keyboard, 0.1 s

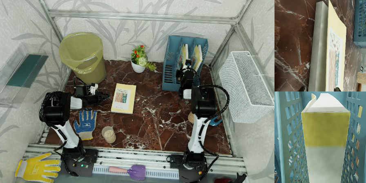R 322 793 721, 13 5 99, 99 0 -13, 17. L -200 894 526, 77 46 44, 50 -87 4, 28. Camera 938, 0 84 54, 100 0 0

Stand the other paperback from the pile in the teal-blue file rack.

R> f2 s1 k1 z19 L> d8 f2 w1 q1
